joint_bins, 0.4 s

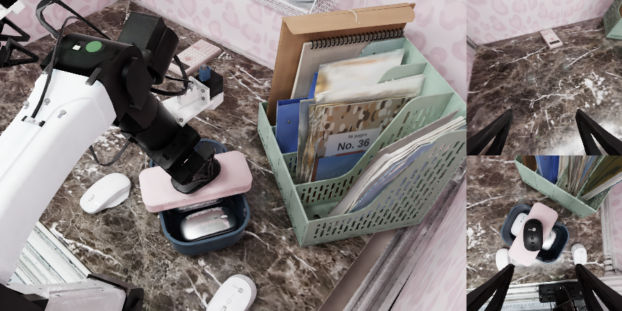R joints 21 63 71 -74 11 24, 227 -254 226, 42 -4 -91, -10 -100 0, 88. L joints 18 50 33 -27 29 26, 273 306 154, 75 -27 -61, -35 -94 -1, 89. Camera -39 -567 691, 51 41 -75, 64 -77 1

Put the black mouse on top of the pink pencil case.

done
